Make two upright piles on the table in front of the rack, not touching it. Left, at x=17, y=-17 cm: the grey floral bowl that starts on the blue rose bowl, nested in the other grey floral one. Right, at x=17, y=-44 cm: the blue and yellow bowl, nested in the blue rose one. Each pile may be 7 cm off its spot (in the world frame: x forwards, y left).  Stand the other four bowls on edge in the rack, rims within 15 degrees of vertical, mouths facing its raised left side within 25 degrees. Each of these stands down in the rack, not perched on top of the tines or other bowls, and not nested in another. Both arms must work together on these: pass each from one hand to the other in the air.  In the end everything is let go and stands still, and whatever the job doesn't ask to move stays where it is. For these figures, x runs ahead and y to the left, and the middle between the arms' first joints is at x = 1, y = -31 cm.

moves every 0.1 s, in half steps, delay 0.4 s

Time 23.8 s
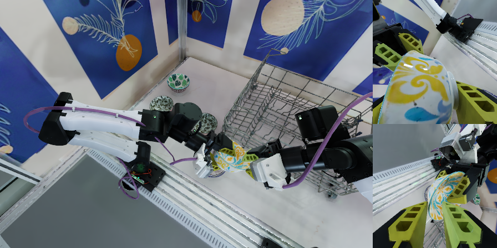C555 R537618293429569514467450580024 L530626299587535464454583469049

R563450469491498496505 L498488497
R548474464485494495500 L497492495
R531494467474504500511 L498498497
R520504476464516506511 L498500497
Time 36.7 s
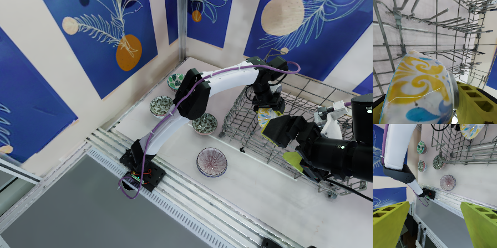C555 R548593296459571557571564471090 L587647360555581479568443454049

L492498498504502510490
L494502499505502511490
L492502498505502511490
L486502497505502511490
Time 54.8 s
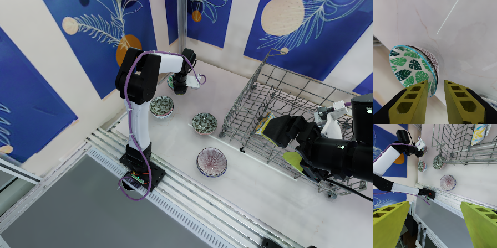C555 R548593296459571557571564471090 L485664415491591541510542410010

L501496502
hold
hold
hold
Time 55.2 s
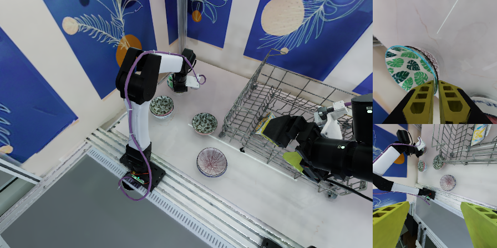C555 R548593296459571557571564471090 L485664416491590542510543410004

hold
hold
hold
hold
hold
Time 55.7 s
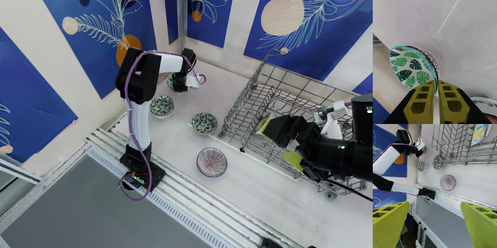C555 R548593296459571557571564471090 L485664416490590542510543410004

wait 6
L501490502
L499482503498500501497
L497474502
L494472499497500502497
L493464497497500502497
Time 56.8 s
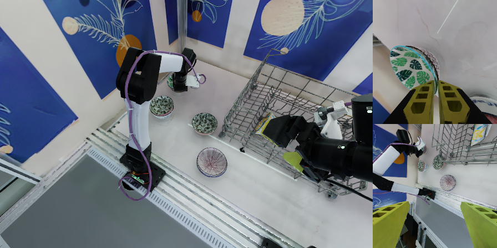C555 R548593296459571557571564471090 L485664416490591541509542410004

L492454495
L492444495498500501497
L495434496
L507414503506506494497
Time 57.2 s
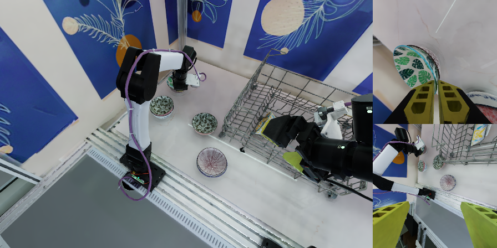C555 R548593296459571557571564471090 L485661415489592538509539408003

L518400510512510488497
L534396479518520480497
L546394446521528473497
L546404418522534470497
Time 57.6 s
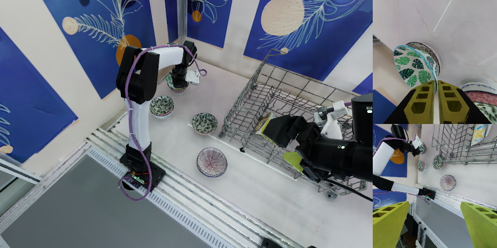C555 R548593296459571557571564471090 L485655414488593534509536407003

L549418411520536471497
L547438420518534472497
L545450428517534473497
L546452430518534472497
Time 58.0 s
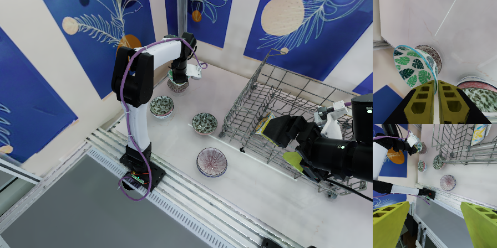C555 R548593296459571557571564471090 L488644409499592539504539408003

L546446434522534470497
L551440434524534467497
L552438435525534464497
L552440440524532467497
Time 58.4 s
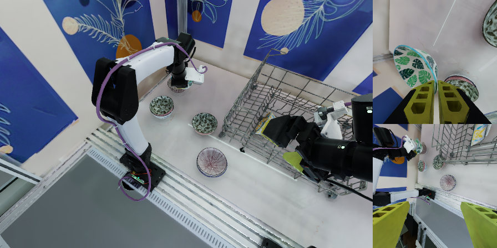C555 R548593296459571557571564471090 L492639394513592538495539408003

L553440437523534465497
L554440434523536465497
L551444438523534465497
L552442435522534463497
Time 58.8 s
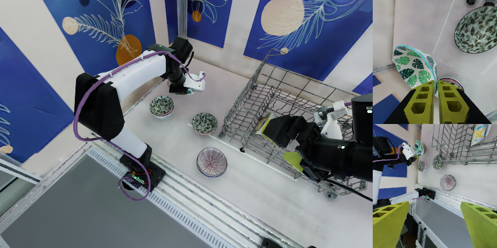C555 R548593296459571557571564471090 L495635381528588538487542410003

L554440432521536461497
L551442438521534461497
L552438435523534460497
L555436433523532458497
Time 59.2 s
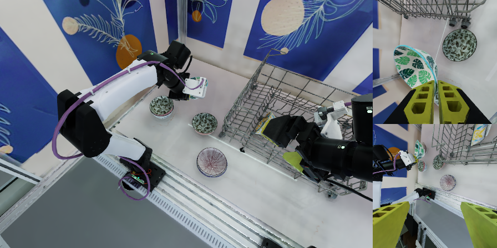C555 R548593296459571557571564471090 L499630369542584536480547414003

L553438442523530460497
L555432440522530459497
L557428439522530459497
L554430443520528460497
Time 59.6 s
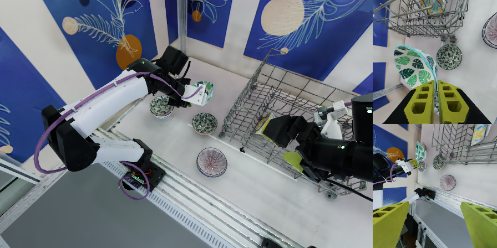C555 R548593296459571557571564471090 L503627358555578531473552419003

L554426439519528455497
L554424439520526452497
L554424443518524454497
L554426439517524452497
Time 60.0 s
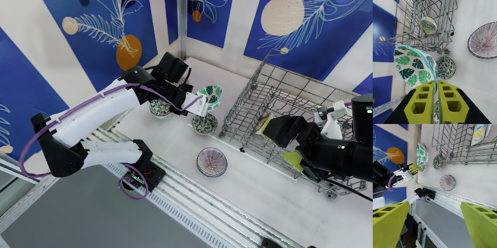C555 R548593296459571557571564471090 L507623348564572526466557425003

L553428442518522449497
L552434443516520450497
L551432441515520448497
L554430439515518444497
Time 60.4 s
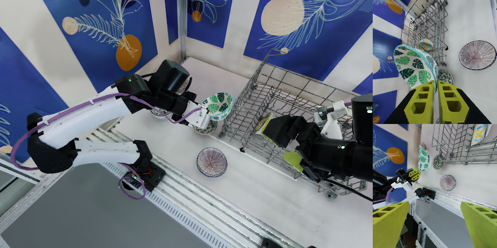C555 R548593296459571557571564471090 L513618334576563515460563434003

L552430443515518444497
L544438450510514447497
L537438465507508451497
L531442474504504453497
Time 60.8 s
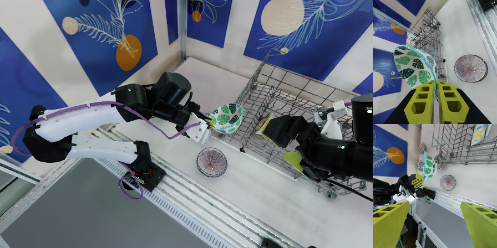C555 R548593296459571557571564471090 L518619321583556502455569443003

L528440476503502456497
L526438482502502457497
L524436485500500458497
L523436491500500458497
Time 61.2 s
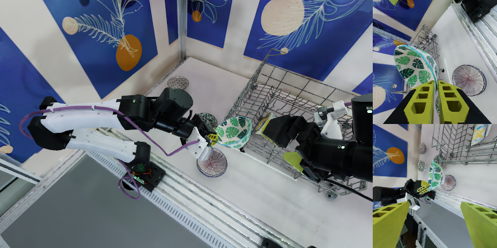C555 R548593296459571557571564471090 L521621312586551494453573451003

L522436489498500459497
L522436489498500459497
L522436486498500459497
L520436490499500461497
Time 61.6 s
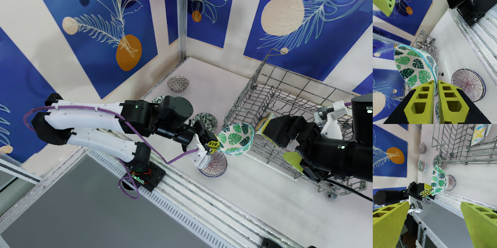C555 R548593296459571557571564471090 L522623308587549491453575453003

L520432497498498462497
L520428502498496462497
L518428503498496462497
L518430503496496463497
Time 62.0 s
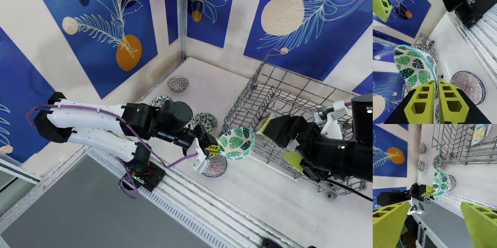C555 R548593296459571557571564471090 L522625306587548489452576456003

L518430503496496463497
L518432503497496464497
L519440500497496469497
L518450498497498476497
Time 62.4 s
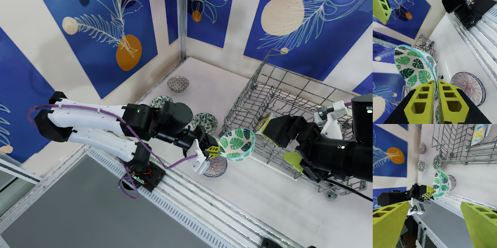C555 R548593296459571557571564471090 L522624306588547489453576455003

L515462498497498480497
L512470500498498485497
L509476499498500489497
L504484500499500494497
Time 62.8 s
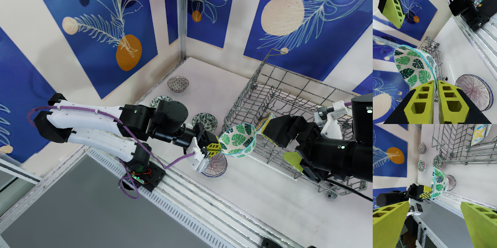C555 R548593296459571557571564471090 L523620306592539490461580455003

L502492499
hold
hold
hold
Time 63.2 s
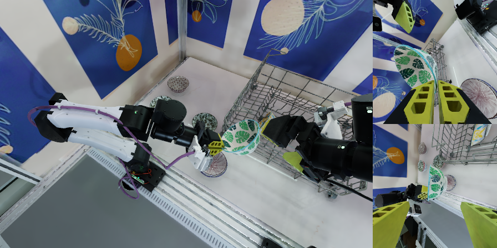C555 R548593296459571557571564471090 L525616306594533491466582454003

hold
R484514517502506511500
R469528530505510520500
R463540539506508522500
R465534543510508520500
R473518547514506515500
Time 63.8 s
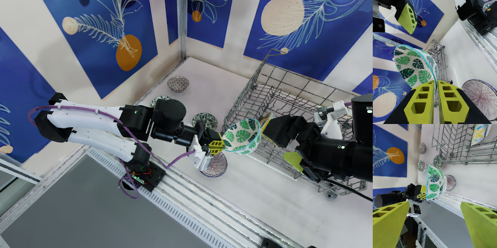C555 R548593297459571557571565471090 L525616306594533491467582453003

R478514544516504514500
R475520543512502509500
R474526542509502506500
R476518533508502505500
